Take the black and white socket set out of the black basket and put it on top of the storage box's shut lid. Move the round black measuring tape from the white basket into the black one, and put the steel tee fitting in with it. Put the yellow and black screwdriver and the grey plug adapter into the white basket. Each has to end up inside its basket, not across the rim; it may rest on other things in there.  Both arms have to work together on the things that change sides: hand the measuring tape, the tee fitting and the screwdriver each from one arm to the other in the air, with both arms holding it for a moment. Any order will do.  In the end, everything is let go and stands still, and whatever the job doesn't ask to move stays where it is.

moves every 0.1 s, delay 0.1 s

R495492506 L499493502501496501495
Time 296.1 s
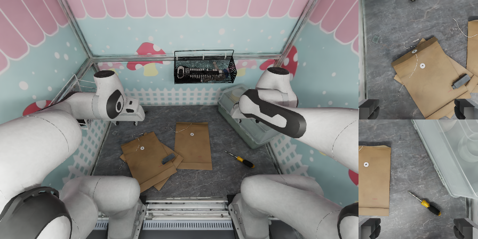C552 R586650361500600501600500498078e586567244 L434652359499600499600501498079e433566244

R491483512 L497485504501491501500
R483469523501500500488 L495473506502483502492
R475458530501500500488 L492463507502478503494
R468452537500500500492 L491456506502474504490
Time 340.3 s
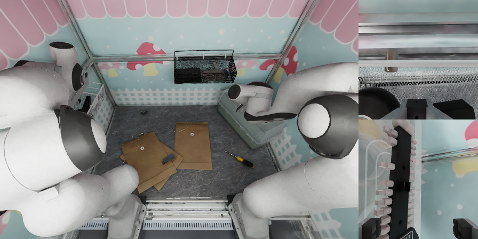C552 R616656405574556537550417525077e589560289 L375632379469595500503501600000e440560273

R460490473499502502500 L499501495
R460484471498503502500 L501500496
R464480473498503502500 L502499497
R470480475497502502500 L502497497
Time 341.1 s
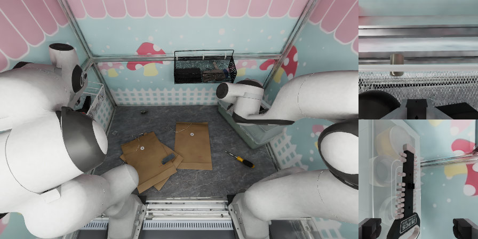C552 R599646397574554539550416522077e591559278 L374632378468595500503501600000e441560272

R487497485495501502500
R487498486495501502500
R488498486495501502500
R488498486495501502500
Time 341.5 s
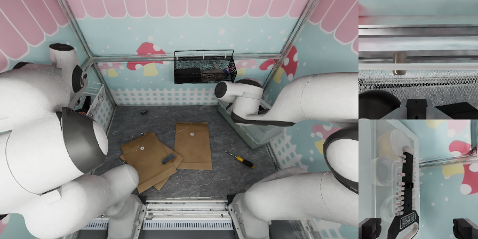C552 R597643396574554539550416521077e591560275 L374632378468595500503501600000e441560271

R488498486495501502500
R490500487494501502500
R491502488494501502500
R493504489494501502500
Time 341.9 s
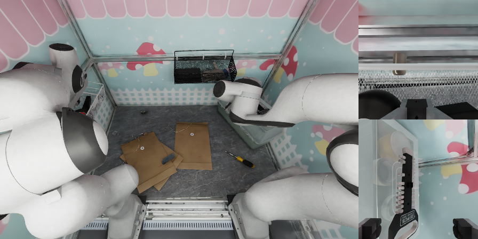C552 R595641395575554539550416521077e591560274 L374632378468595500502501600000e441560271

R494505490495501502500
R494505490495501503500
R494505490495501503500
R495504491496501502500
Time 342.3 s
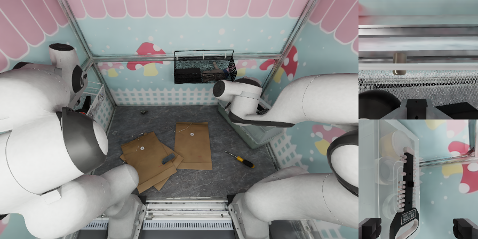C552 R595642394574555538550417522077e592560274 L374632378468595500502501600000e441560271

R498503494497500501500
R500502497
R502502499
R502501500
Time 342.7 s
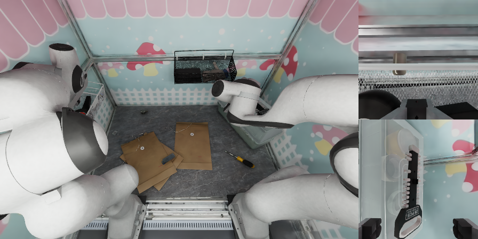C552 R593642392574557536551418525077e592560273 L374632378468595500502501600000e441560271

hold
hold
hold
hold
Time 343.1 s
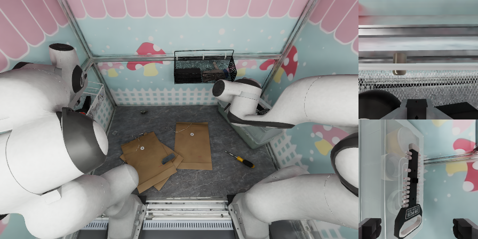C552 R594642392574557536551418525077e592560273 L374632378468595500502501600000e441560271

L498505501
L497509501
L496511501
L496510501
L496510500
L495510499
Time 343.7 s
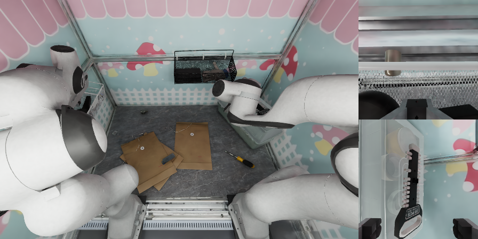C552 R594642392574557536551418525077e592560273 L374634379468595499502501600000e440560273

L495510499
L495511498
L496509498
L497506499
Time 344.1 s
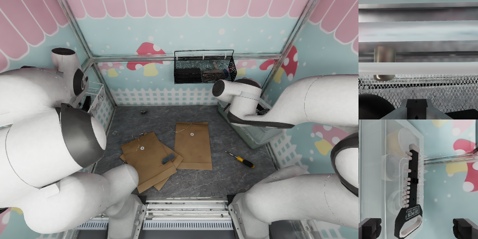C552 R594642392574557536551418525077e592560273 L373637379468595499502501600000e439560274

L497503499
L497501499
L497501499
L497501499
L498501499
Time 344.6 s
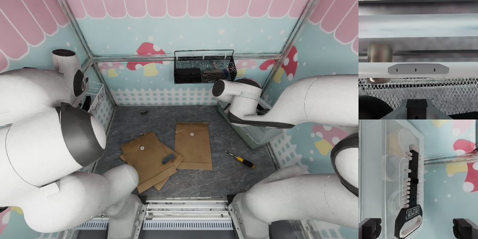C552 R593642392574557536551418525077e592560273 L373638379468595500502501600000e439560274

L499501498
hold
hold
hold
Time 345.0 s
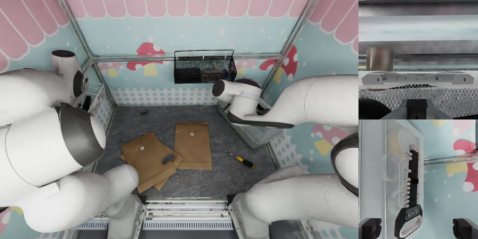C552 R593642392574557536551418525077e592560273 L372638378468595500502501600000e439560274

L501499499499500500514
L501499498499500500511
L501500497498500500521
L502500496498500500510
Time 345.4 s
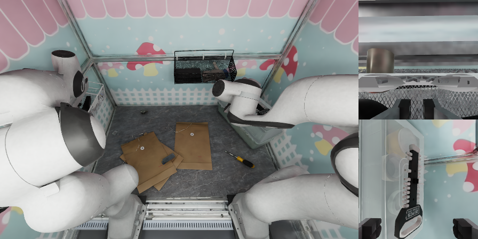C552 R593642392574557536551418525077e592560273 L372638378468595500502501600014e439560274

L503500495497499500519
L504501494497499500513
L505501493496499499519
L506502492496499499512
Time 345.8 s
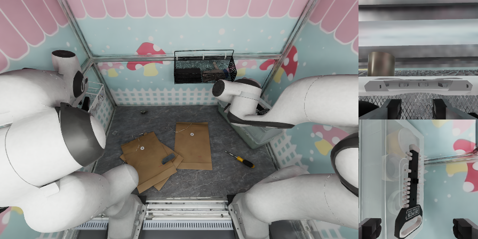C552 R593642392574557536551418525077e592560273 L372638378467594500503501600034e439560274

L507502492496498499520
L509502491496498499513
L510503491495498499519
L511503491495498499512
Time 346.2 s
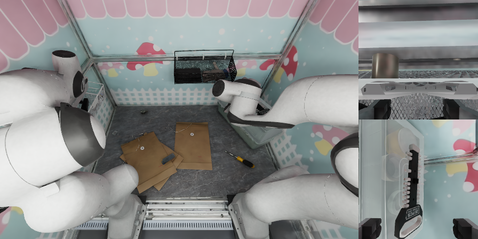C552 R594642392574557536551418525077e592560273 L371638378467594498502503600056e439560274

L513503490495498499520
L514503491495498499513
L514503491496498499509
L514503492496498498500
